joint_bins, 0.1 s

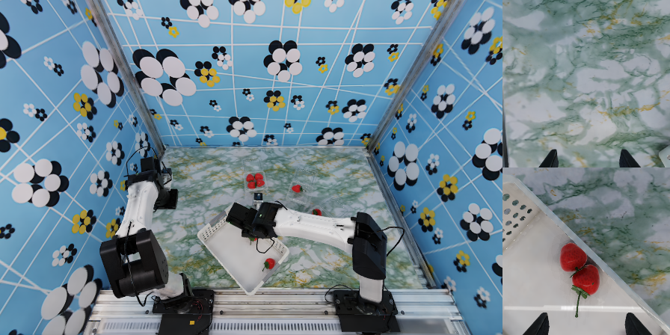R joints 67 112 92 -58 21 66, 220 61 125, 41 5 -91, -1 -100 -6, 56. L joints 16 85 69 -59 0 14, 300 393 153, 25 8 -97, 4 -100 -7, 46. Camera -117 71 885, 63 1 -77, 0 -100 -1

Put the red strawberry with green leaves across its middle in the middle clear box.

131 131 131 126 129 134 156 128 128 128 128 128 128 125
